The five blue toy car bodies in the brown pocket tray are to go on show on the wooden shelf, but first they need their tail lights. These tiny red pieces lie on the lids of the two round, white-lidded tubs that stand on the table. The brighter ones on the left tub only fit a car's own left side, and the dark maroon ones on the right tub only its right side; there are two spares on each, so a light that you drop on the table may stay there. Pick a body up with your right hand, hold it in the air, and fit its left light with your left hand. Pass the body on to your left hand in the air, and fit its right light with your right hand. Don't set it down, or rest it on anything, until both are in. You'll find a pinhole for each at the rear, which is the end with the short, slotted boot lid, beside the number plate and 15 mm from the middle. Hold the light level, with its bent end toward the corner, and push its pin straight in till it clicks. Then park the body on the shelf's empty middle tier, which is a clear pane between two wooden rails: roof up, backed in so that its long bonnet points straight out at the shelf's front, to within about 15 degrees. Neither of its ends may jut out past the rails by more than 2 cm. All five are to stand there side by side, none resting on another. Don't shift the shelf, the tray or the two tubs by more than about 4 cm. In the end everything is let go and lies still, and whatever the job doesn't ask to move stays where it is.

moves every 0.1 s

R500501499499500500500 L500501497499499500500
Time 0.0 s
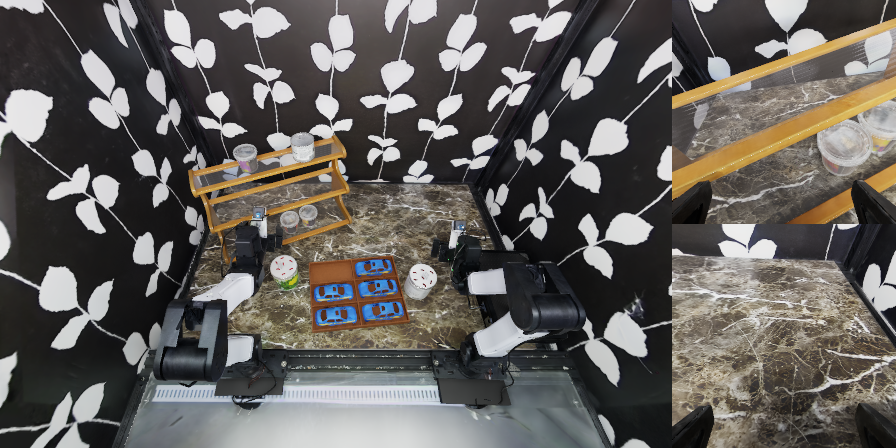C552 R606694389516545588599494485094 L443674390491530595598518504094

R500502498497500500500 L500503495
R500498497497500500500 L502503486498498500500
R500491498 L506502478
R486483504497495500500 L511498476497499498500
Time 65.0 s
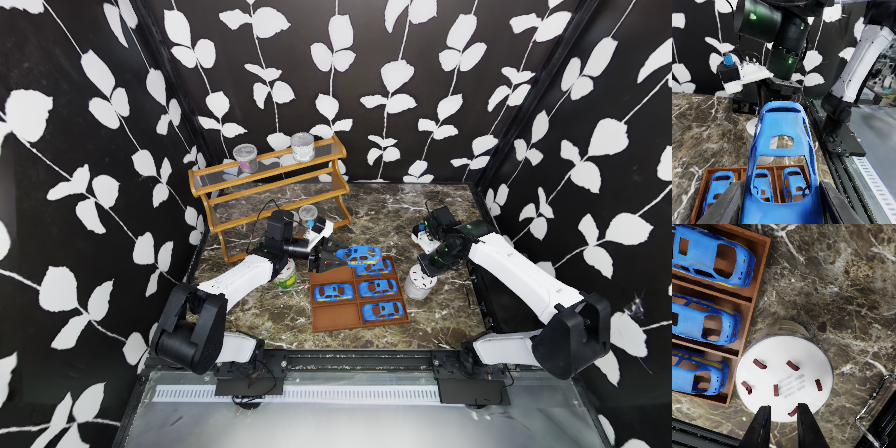C552 R572680353492598517593502536019 L513655350599508494495485401050

R501507493486498494500
R499507495483498493500
R498507496482497492500
R499506495481498492500
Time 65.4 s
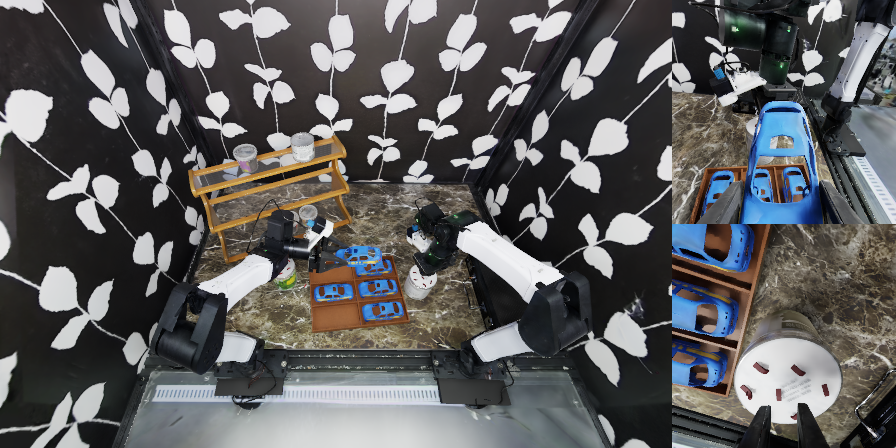C552 R571683353497600503593501538019 L513655350599508494495484401050

R500505494483498493500
R501504494485498493500
R501503494488499495500
R500501496490499496500
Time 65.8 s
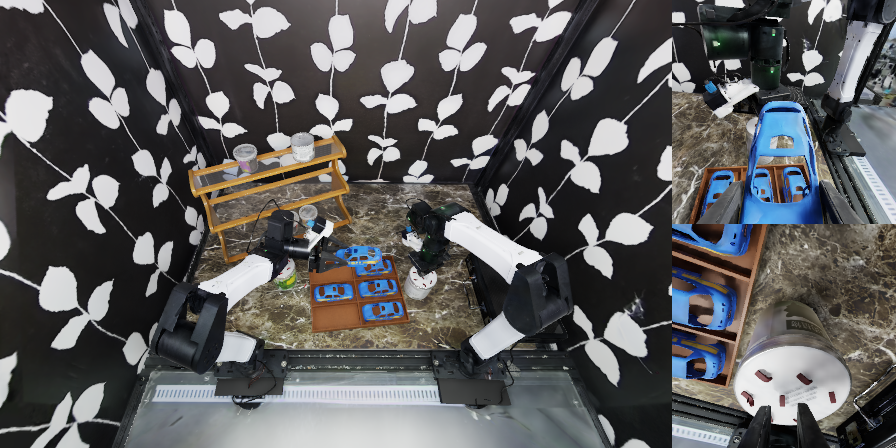C552 R570686353503600492592501539019 L513655350599508494495484401050

R501500496493499497500
R501499496495500498500
R501499496495500498500
R502499497496500498500
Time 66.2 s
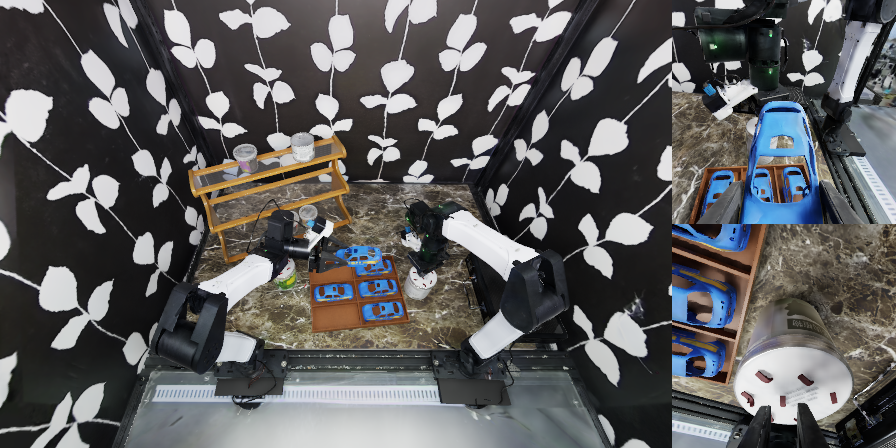C552 R570686353504599490592501539019 L513655350599508494495484401050

R501499497496500498500
R501500497497500499500
R501500498
hold
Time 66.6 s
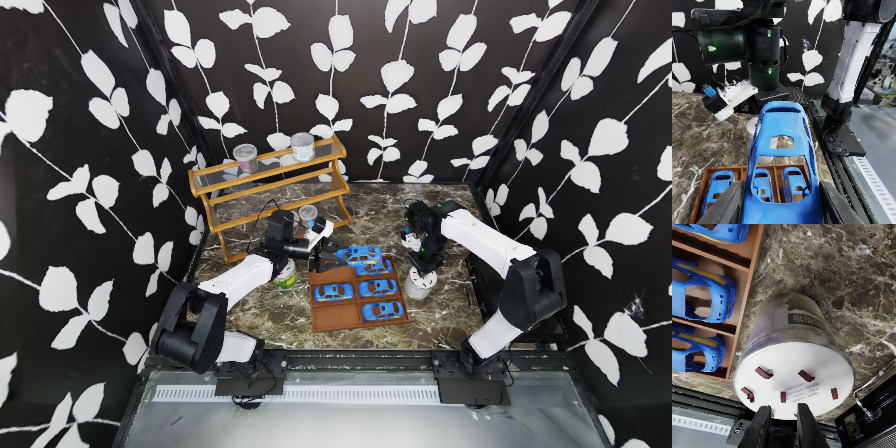C552 R570686352505599487592500539019 L513655350599508494495484401050

hold
hold
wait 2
R500503500498500499500
R501506499497500499500
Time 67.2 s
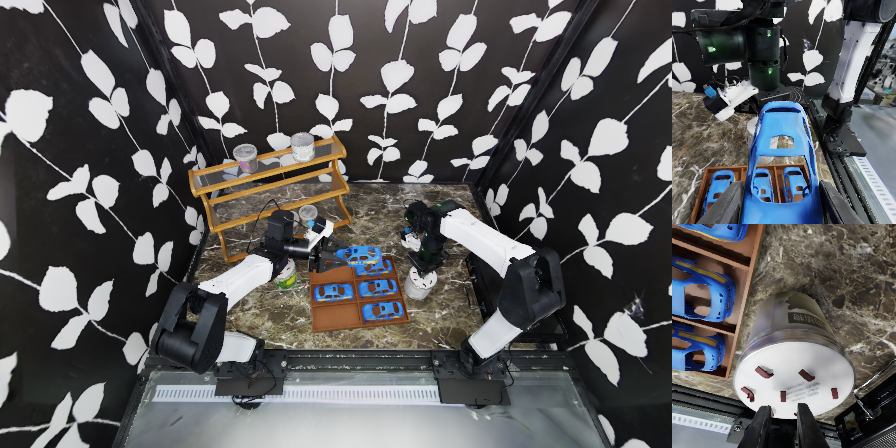C552 R570686352506599486592500540019 L513655350599508494496484401050

R501510499495500498500
R501511498495500498500
R501509498496500498500
R501507499497500499500
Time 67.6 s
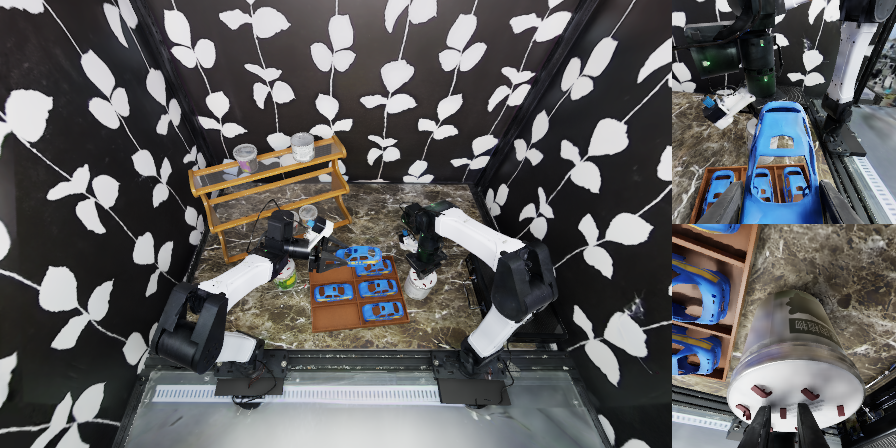C552 R570689352508598481592500540019 L513655350599508494496484401050

R501504499
R501502499
R501502499
R501502499
R501502499
R501502499
R501502499
R501502499
R501502499
R501502499
R501502499
R500502499
R500502499
R501503498498500499500
R502504497
R501504497
R501504497
R501504497
R501504497
R501504497
R502504497
R502504497
R501504497
R501504497
R501504497
R501504497
R501504497
R501504497
R502504497
R502504497
R501503499
R500503500500500499500
R500503500500500499495
R500503500500500500495
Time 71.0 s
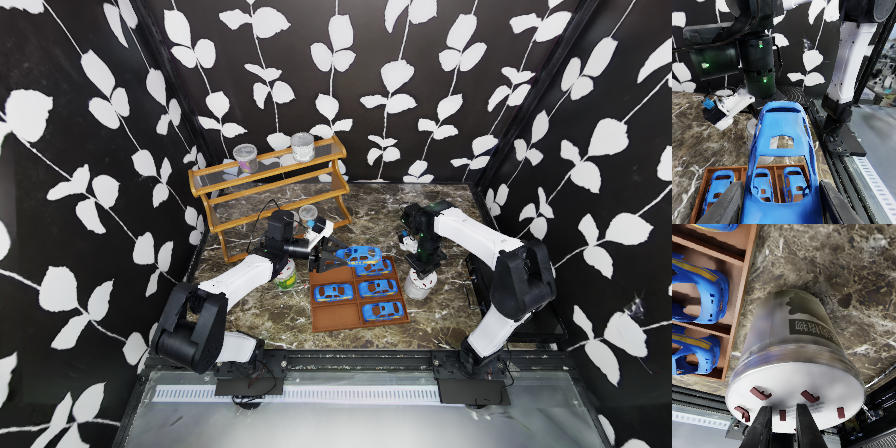C552 R571689352508598481592500540016 L513655350599508494496484401050

R500503500500500500494
R500503500500500500495
R500503500500500500495
R500503501500500500495
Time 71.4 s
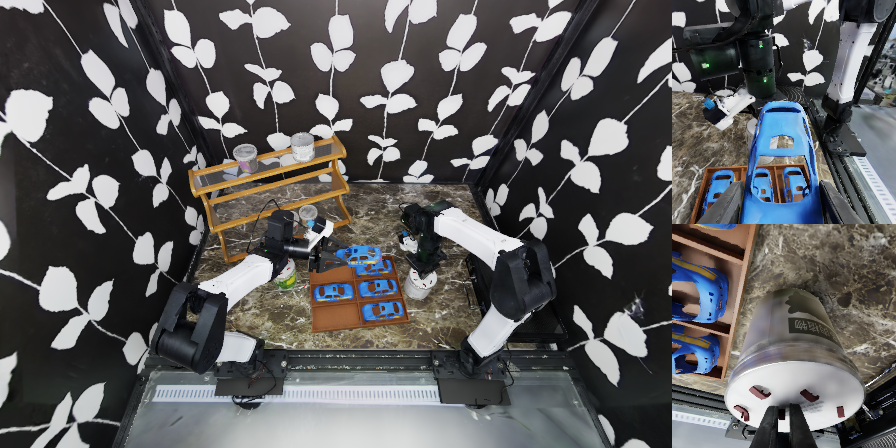C552 R571689352509598480591500540007 L513655350599508494496484401050

R500503501500500500495
R500503501500500500495
R499503501
R499503501
R499503501
R500499501502501501507
R500495501504501502500
R501492499503500501500
R501490496501500500500
R488484502504492513500
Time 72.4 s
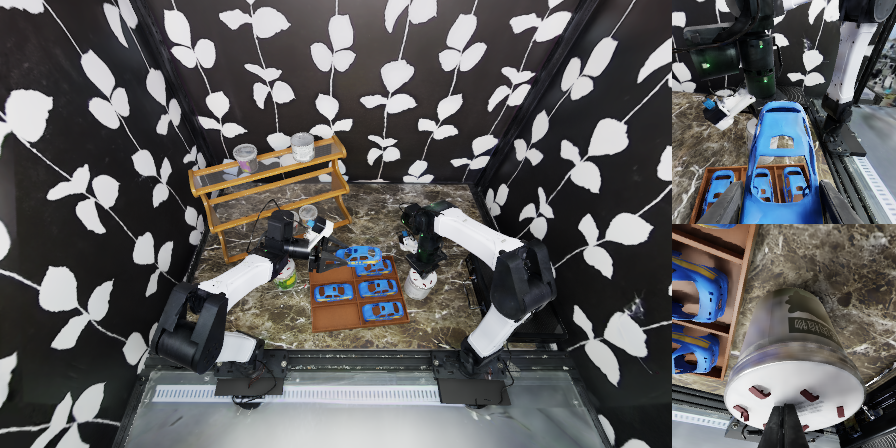C552 R571689352509598480591500541002 L513655350599508494496484401050

R475479509507483526500
R463474514515471541500
R457470519524463553500
R457466519533458555500
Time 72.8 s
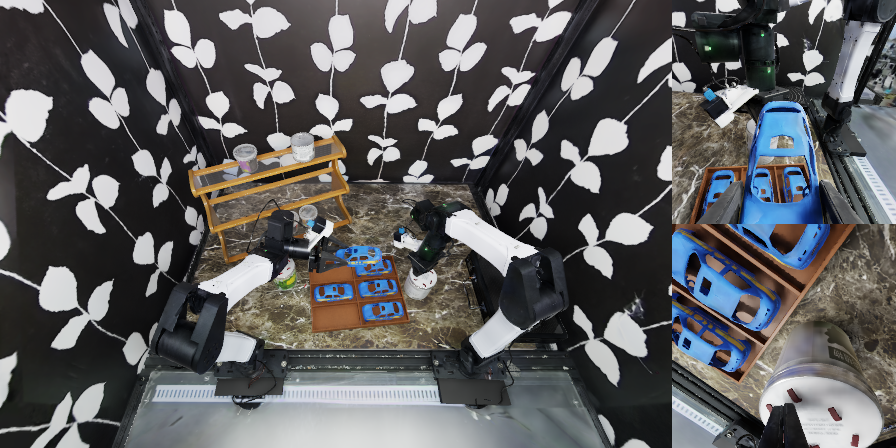C552 R564686353479597486575525562002 L513655350599508494496484401050

R457462521540455555500
R458456521548454551500
R461451521554455549500
R466445517560457545500
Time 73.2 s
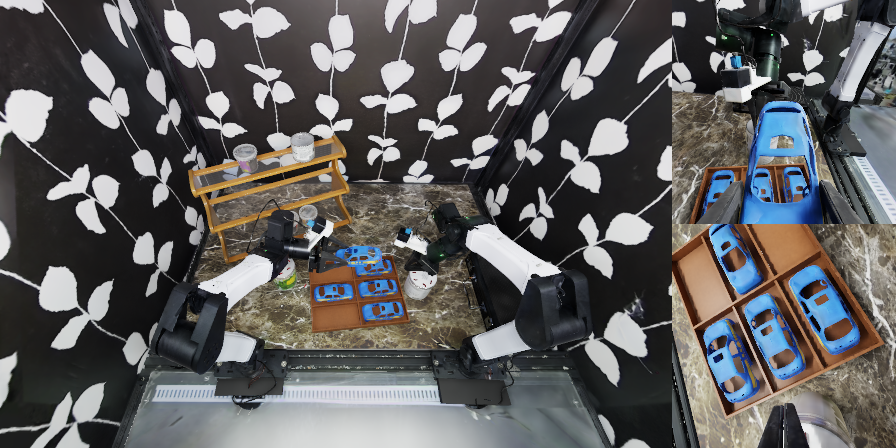C552 R556680355439579501532523592002 L513655350599508494496484401050

R471440514565459542500
R477436509569461538500
R482433504572464535500
R488431498576466532500
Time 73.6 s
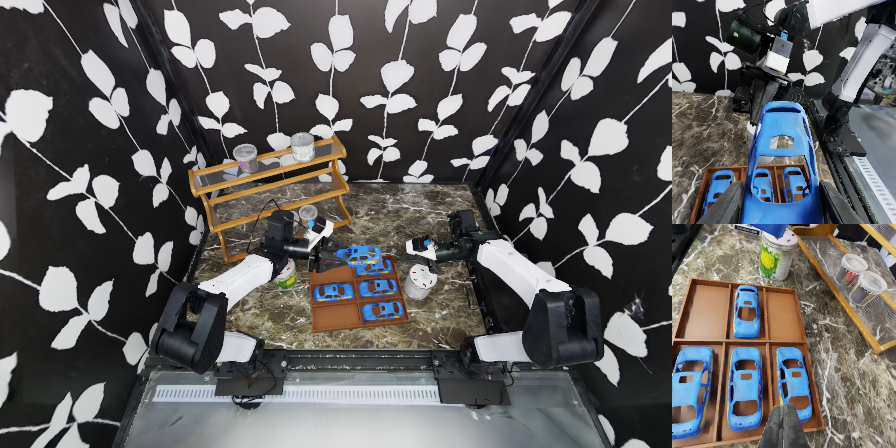C552 R553670355414549512499474597002 L513655350599508494496484401050

R493430492579468530500
R497432486581470526500
R500435481582472523500
R490451481566476515500
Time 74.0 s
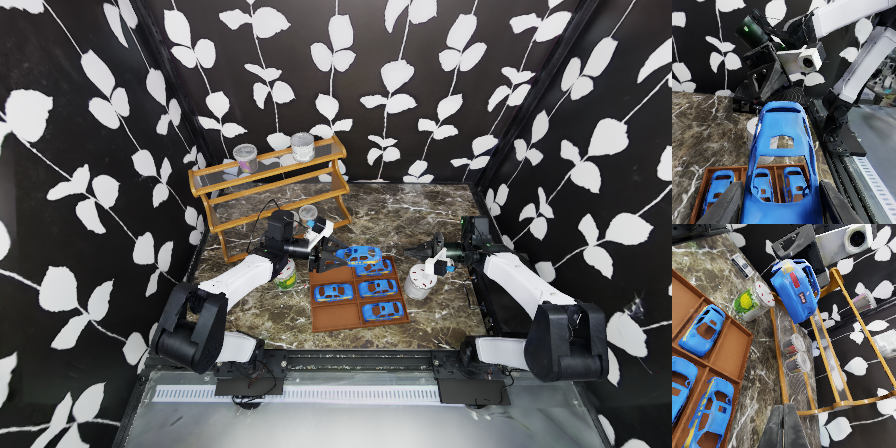C552 R553659352403519512491418557002 L513655350599508494496484401050

R481466482550480508500
R472478486532484503500
R467484488520485500500
R472487493512489499500
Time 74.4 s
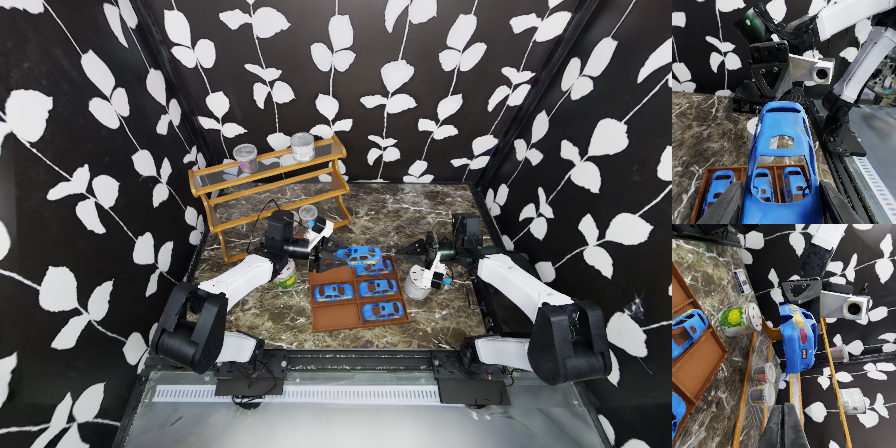C552 R545657347401514499486406530002 L513655350599508494496484401050

R477488498509493498500
R486484501508496499500
R490483501508498500500
R495483501507499501500
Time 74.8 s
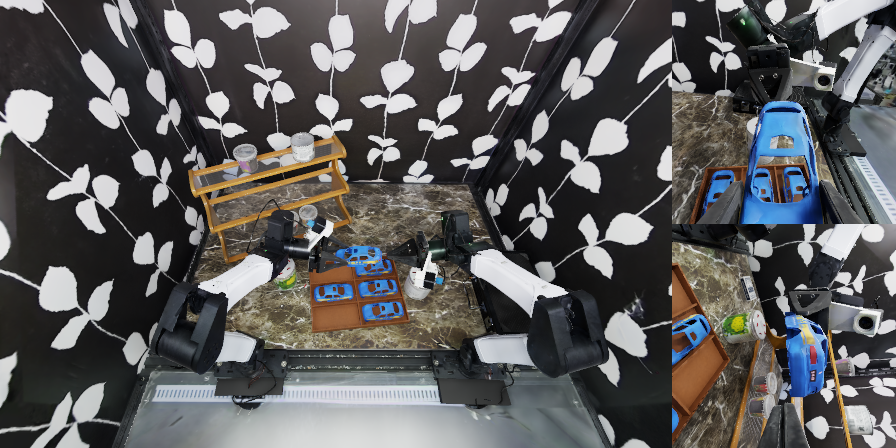C552 R541658347402517495482405527002 L513655350599508494496484401050

R496484500506499501500
R497483501506499502500
R498483501506499502500
R498483500506499502500
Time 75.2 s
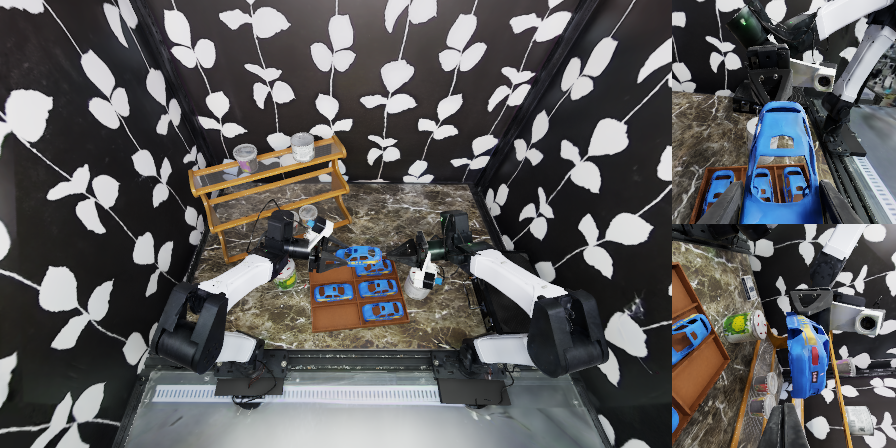C552 R541658347402517495482405526002 L513655350599508494496484401050

R498483500506499502500
R498484500505499502500
R498486499504499502500
R499490499
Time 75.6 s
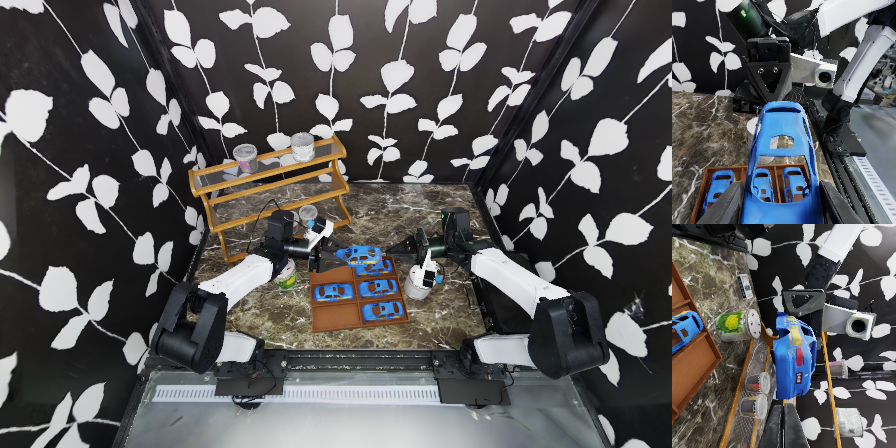C552 R540655347402517495483404522002 L513655350599508494496484401050

R500494498
R500497499
hold
hold
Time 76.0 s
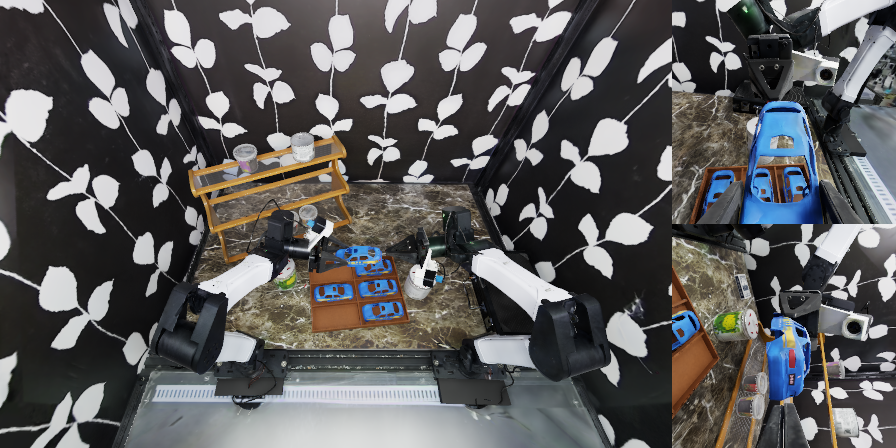C552 R540654347401516495483404522002 L513655350599508494496484401050

hold
R499498499
R498497499
R497497499
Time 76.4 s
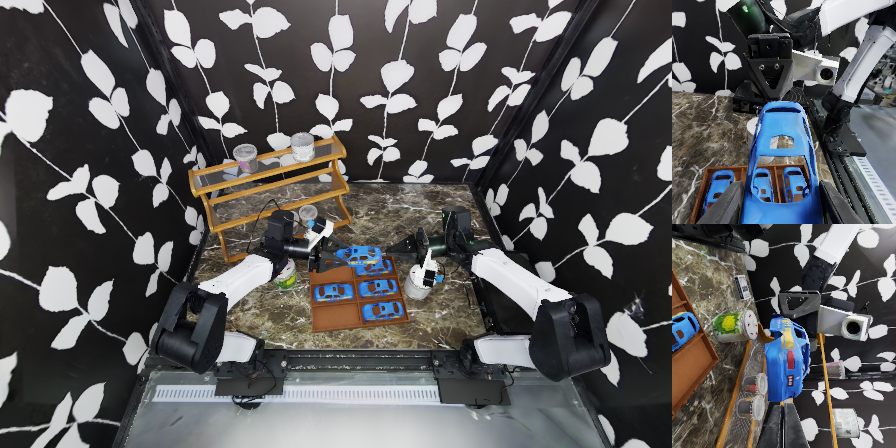C552 R540653347401516495483404522002 L513655350599508494496484401050

R497497499
R498498499
hold
hold
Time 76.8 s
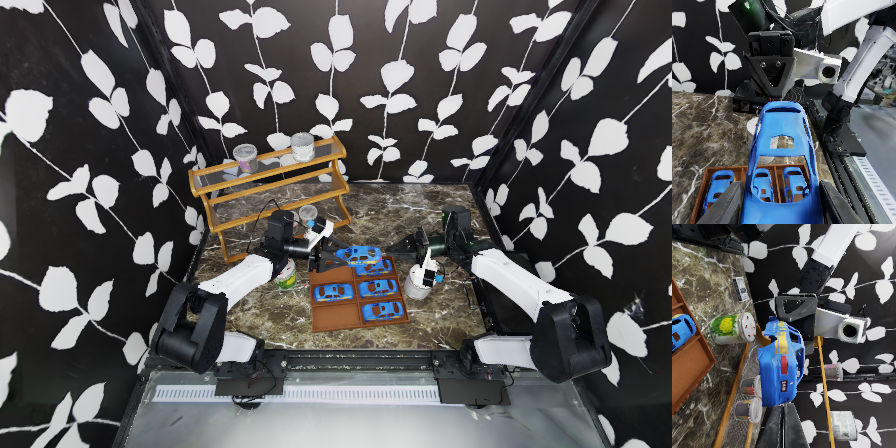C552 R539652347401515494484404522002 L513655350599508494496484401050

hold
hold
hold
R500502501
R501502501
R501502501
R501502501
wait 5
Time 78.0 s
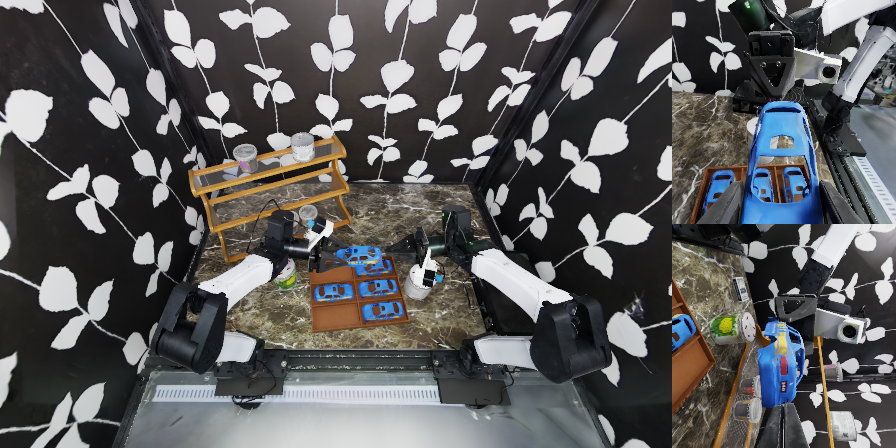C552 R539652346401515494484404522002 L513655350599508494496484401050

R497502501
R494503502
R495503502
R496503502
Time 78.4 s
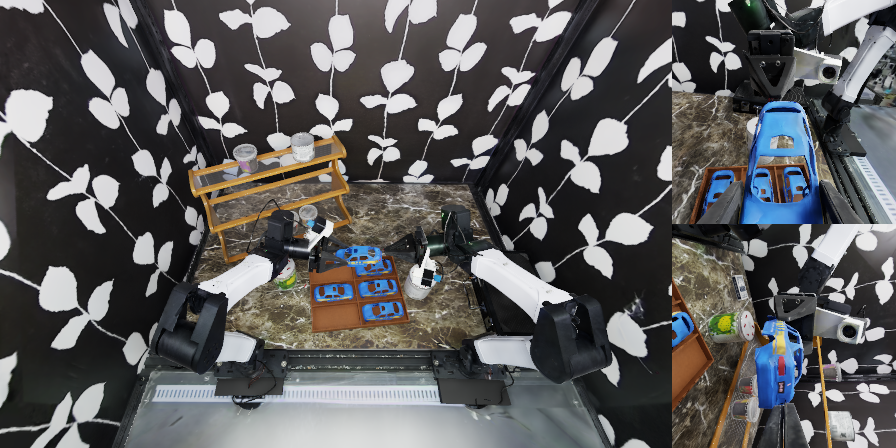C552 R538652347401516495484403520002 L513655350599508494496484401050

R498505501
R498505500
R495505502498501499500
R491505503
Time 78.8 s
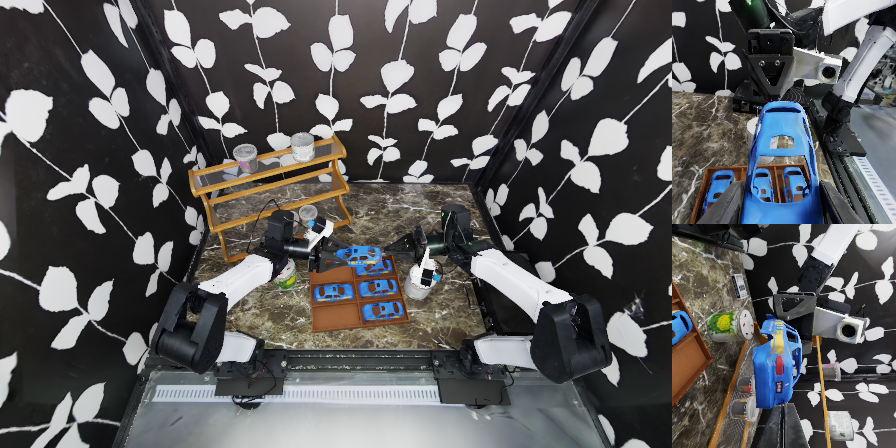C552 R538652347401516496483404520002 L513655350600508494496484401050

R489506502
R487505500
R489505499
R490505498
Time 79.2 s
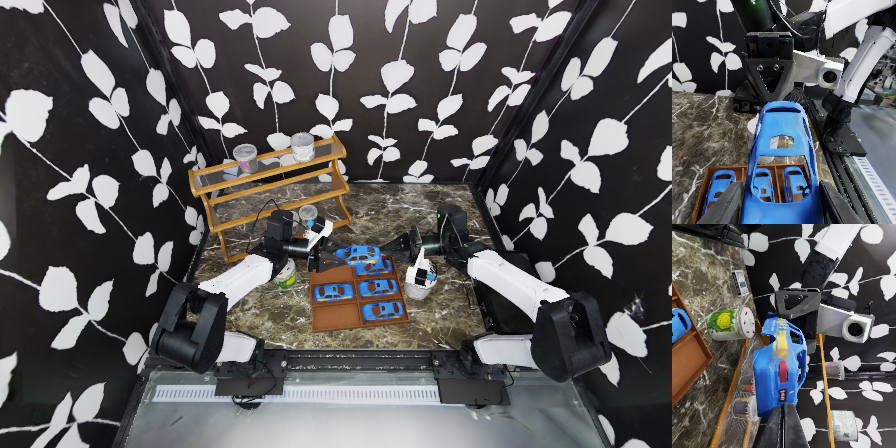C552 R535653348401517497483404521002 L512655350600508494496484401050

R495505497500498501500
R499505497
R499505496
R499505496
R499505496
R499505496
R499505496
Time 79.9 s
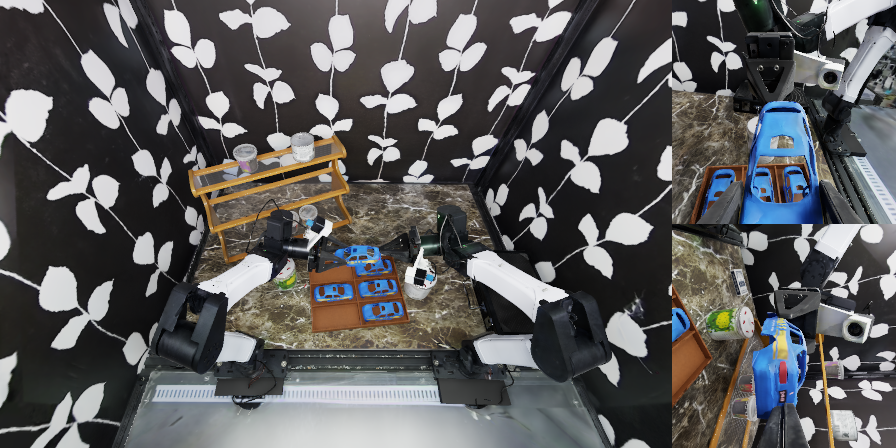C552 R535653348401517497483404521002 L512655351600508495496484401050

R499505496
R499504496
R499503496
R499503496
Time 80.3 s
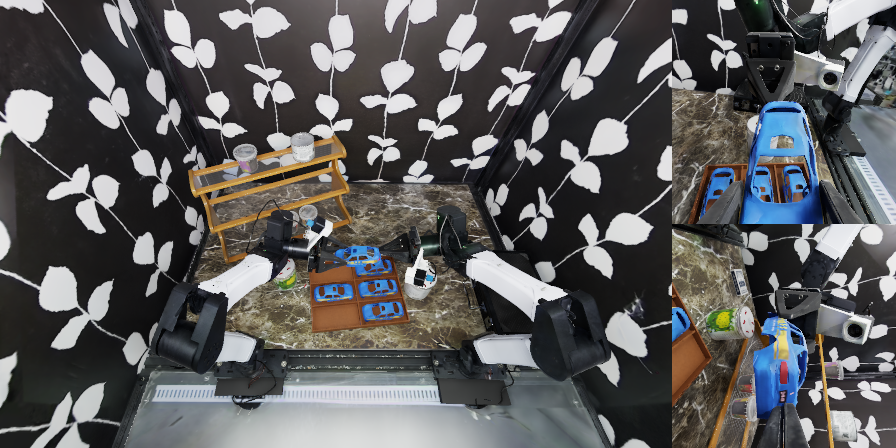C552 R535654348401516497483403520002 L512655351599509495496483402050

R499502496 L501498500
R499502496
R499502497 L501498500
R499502497 L501498500
R499502497 L501498500
R499502497 L500498500
R498502497 L500498500
R498502497 L500498500
R499502497 L500498500
R499502497499498499522 L500498500
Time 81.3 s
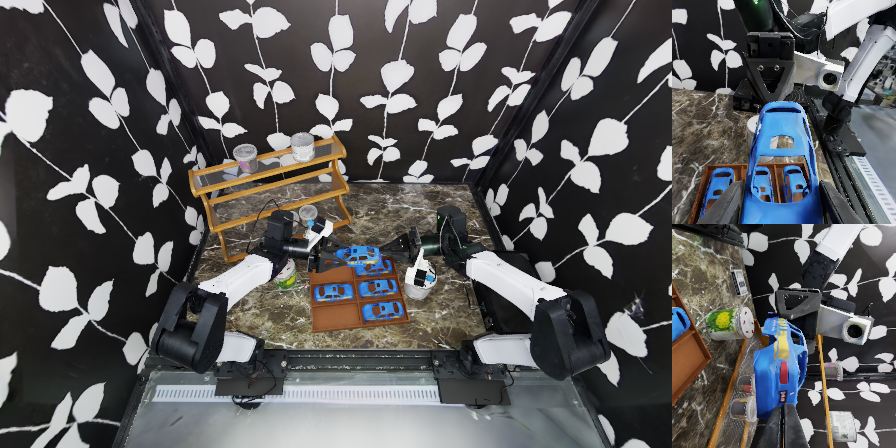C552 R535654348401516497484403519006 L513656350599509495496483402050

R500503496499498499522 L500498500
R502505496498499499514 L500496501
R504507496497500498500 L499492502503500498490
R510506496496500499500 L499492502503500498490
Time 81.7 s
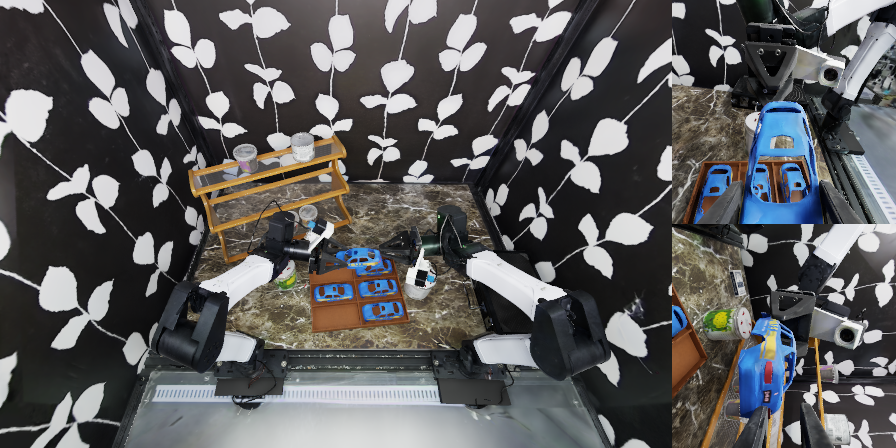C552 R535653348401515496485402516023 L513657350599510494496481402050

R515505496495500499500 L499492502503500499490
R514504497495501500500 L499493502
R511502499495502499500 L497493503
R509502500495503499500 L497493504
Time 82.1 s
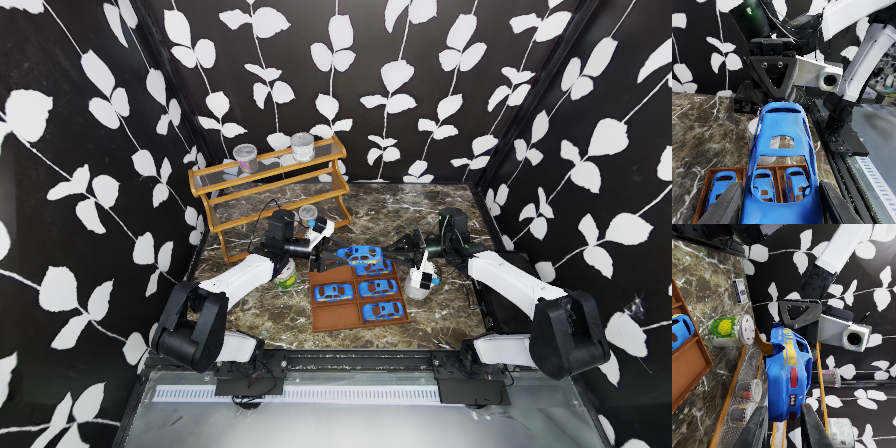C552 R538655346401514492485403518023 L513654351600508495496487401050

R506498502498503499500 L498501498
R506496505500503499500 L500510493494502502490
R505495506500504499500 L500513493492502502490
R505494506501504500500 L500513493492502502490
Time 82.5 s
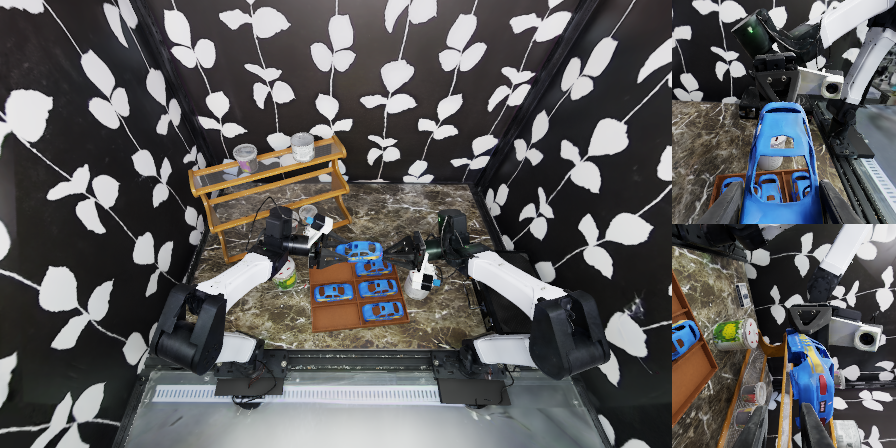C552 R538656345401514491484403520023 L513652352600507496496490401050

R505493507501504500500 L499513494493501502490
R504493506501504500500 L499512496494501502490
R502493504 L500508498496500501490
R501494503 L500504499
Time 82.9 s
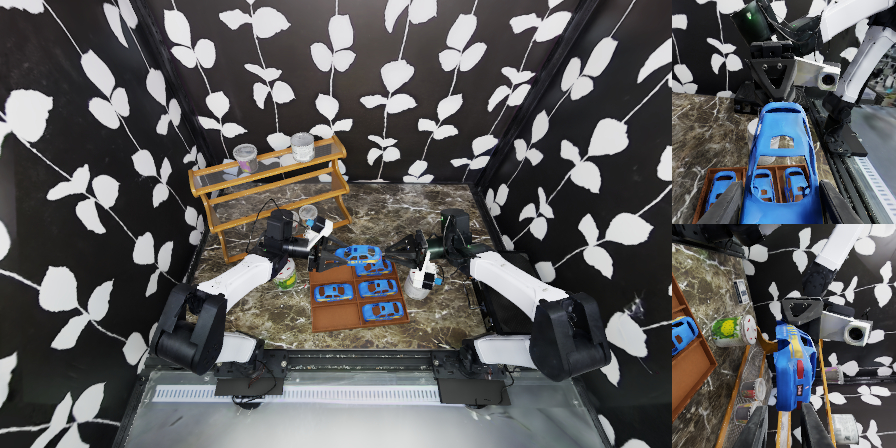C552 R539654346401514493485403521023 L513655350600508495496485401050

R500497503 L500503500
R500499504
R500500503 L501499502
hold
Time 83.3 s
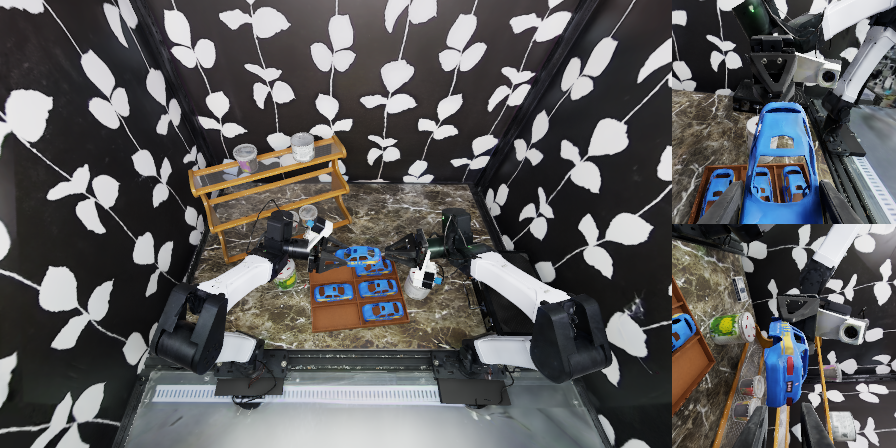C552 R539654346401514494485403520023 L513655350600508495496483401050

hold
hold
hold
hold
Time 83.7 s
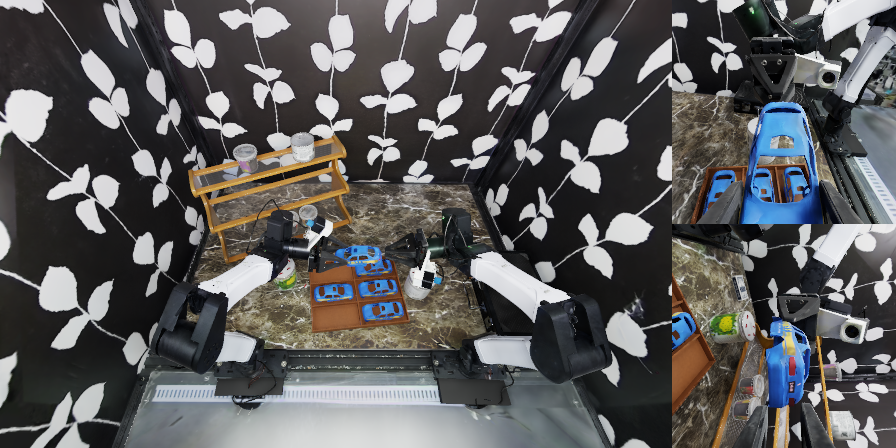C552 R539654346401514495485403520023 L513655351600508495496484401050

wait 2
R502499498500499500500
R504499496499498501500
R512497498499499503500
R519494498499500505500
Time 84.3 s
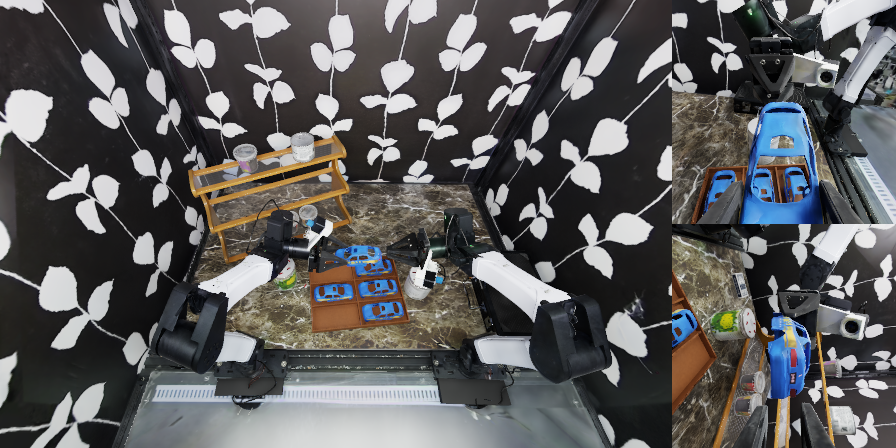C552 R542654348401514497486403521023 L513655351600508495496484401050

R517499501490503502500 L496503512500492503490
R511506502481505499500 L493505523501484506490
R495515501471504493500 L484507536501474508490
R483521503464504488500 L476506545502467509490
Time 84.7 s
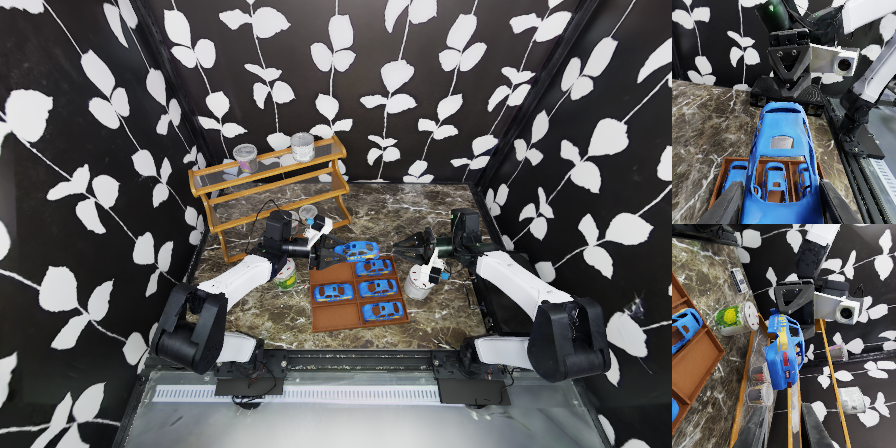C552 R544654350401516501486408535023 L511657356599513508510485402050

R473531505457506482500 L464504552504459510490
R467541502451507477500 L457504556504455510490
R460552498446512468500 L440501559504447510490
R455557496444515460500 L426498562504440509490
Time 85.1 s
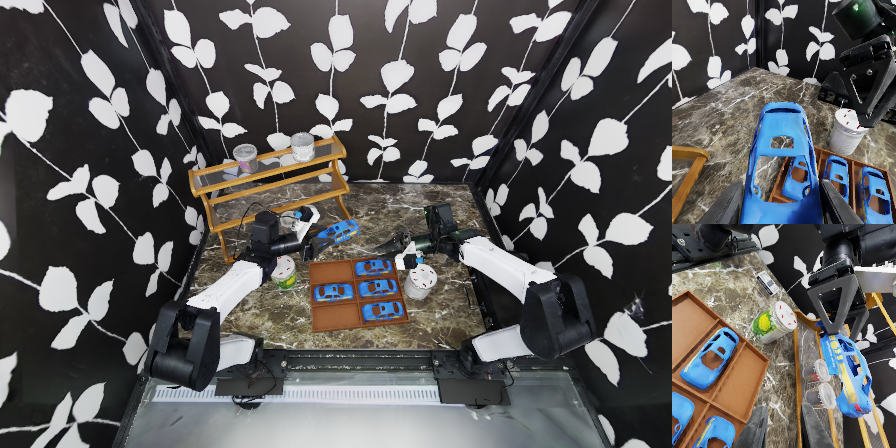C552 R531663352407537493470436570023 L497658372585521549552491415050

R451560493449520453500 L413493556505435507490
R452561493454524449500 L406489549506434505490
R458560491464528448534 L397490537505433504490
R463559490472530448534 L391490530504432502490
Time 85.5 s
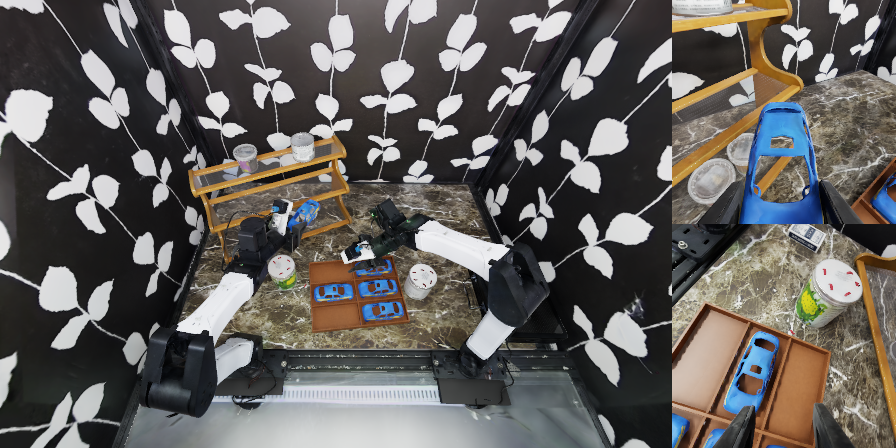C552 R509676351430570486464483592048 L472658384540524588591498459050

R471556489482532452518 L386491518503433501490
R477553489490532455500 L383492508502433501490
R479548486496526463500 L393492503502441501490
R477542485501520470500 L405490502503450501490
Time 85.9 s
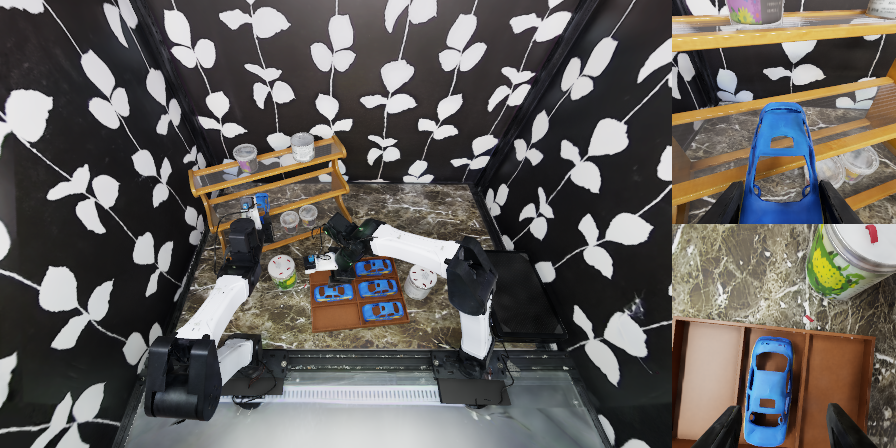C552 R495690347459591492485502599057 L441659387484525595599500517050

R486535487501513480500 L429493514504466501490
R494529491501508486500 L448491526505478501490
R504523495499505491500 L465487531507487501490
R505519498499503494500 L474483531508492501490
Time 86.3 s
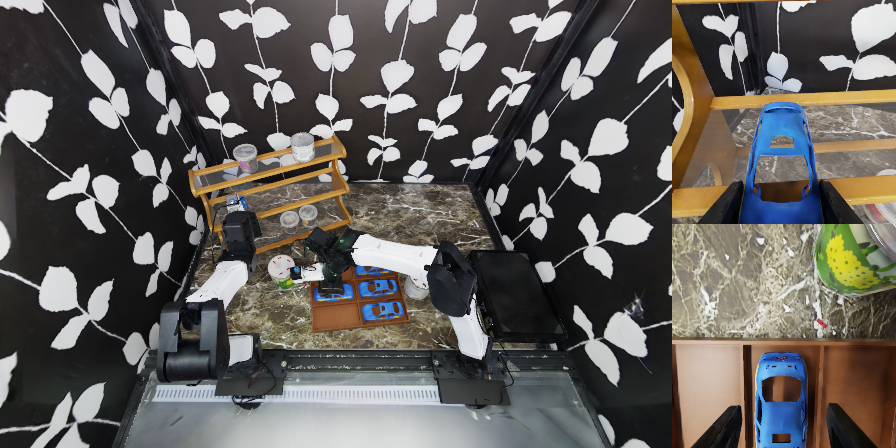C552 R491696345469595497492501600057 L426666393464531588593502537049

R504516497499501495500 L480479525509494501490
R504517496499500496500 L483479521509495501490
R504517496498500496500 L487478515509497501490
R504517496498499496500 L489479512508497501490
